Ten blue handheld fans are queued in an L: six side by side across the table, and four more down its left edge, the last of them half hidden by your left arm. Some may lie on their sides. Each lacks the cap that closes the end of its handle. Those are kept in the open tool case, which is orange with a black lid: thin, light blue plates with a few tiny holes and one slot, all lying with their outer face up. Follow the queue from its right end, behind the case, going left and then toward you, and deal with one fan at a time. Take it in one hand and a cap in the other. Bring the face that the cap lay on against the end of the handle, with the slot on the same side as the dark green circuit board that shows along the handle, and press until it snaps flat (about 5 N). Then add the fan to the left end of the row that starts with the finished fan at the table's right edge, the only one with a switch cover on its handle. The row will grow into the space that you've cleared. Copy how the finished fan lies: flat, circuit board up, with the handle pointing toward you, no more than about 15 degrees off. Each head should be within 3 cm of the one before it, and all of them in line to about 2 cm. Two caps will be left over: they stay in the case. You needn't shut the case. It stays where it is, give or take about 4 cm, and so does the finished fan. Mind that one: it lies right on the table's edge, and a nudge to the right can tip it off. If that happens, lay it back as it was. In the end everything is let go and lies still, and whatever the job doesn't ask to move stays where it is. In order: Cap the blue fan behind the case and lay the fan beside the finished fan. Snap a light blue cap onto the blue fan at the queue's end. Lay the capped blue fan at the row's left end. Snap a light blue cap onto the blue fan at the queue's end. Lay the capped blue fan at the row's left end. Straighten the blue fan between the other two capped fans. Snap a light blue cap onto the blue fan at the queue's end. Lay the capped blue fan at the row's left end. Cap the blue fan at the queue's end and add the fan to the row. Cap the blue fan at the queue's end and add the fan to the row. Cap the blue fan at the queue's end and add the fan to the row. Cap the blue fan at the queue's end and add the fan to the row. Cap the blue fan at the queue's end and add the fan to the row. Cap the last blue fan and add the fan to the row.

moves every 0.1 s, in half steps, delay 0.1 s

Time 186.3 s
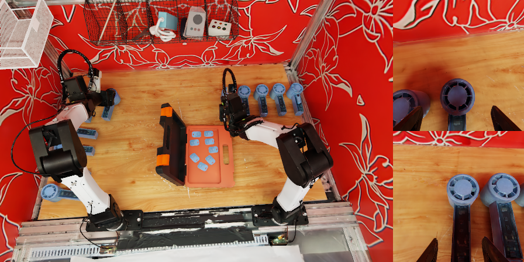C562 R532702391498564577600496506051 L398697404507562578599502489080

R466484421446498502500
R467494411444500502500
R467500407442500501500
R469508407442502501500
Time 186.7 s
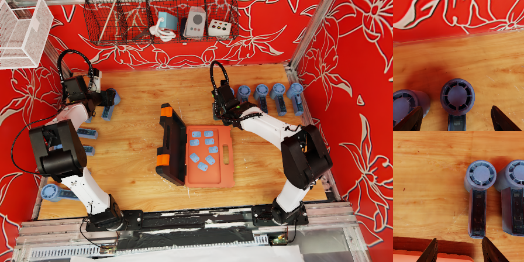C562 R524697383495579561600498509051 L398697404507562578599502489080

R475526406438502499500
R478536400436504497500
R482540398438506495500
R482536400440506495500
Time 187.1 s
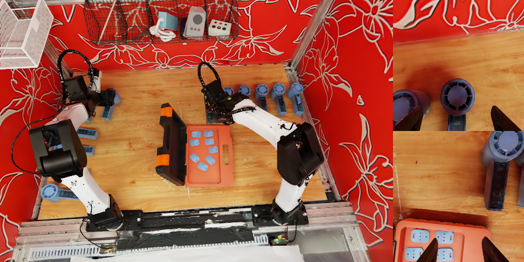C562 R517698373494591540599501511051 L398697404507562578599502489080

R483538404442508495500
R487536413444508496500
R496528429456508495500
R496528446466508495500
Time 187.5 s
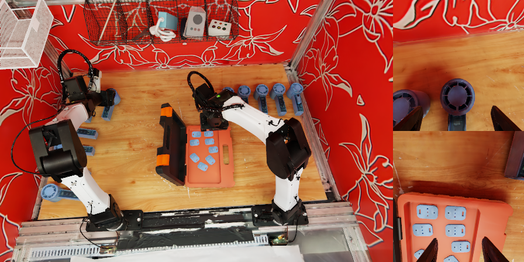C562 R513703362497598517600502510051 L398697404507562578599502489080

R497526460474508498500
R494528469478506498500
R496524474482506499500
R500520478486504497500
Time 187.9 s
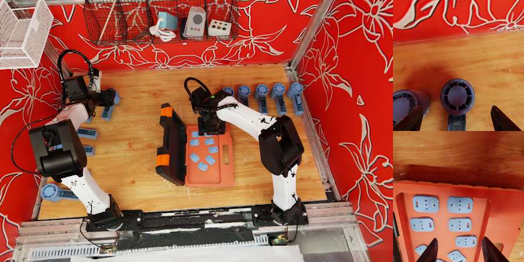C562 R511708358498600507600502508051 L398697404507562578599502489080

R504514478490504497500
R506516480490504497500
R510518481490504497500
R512524481490504495500
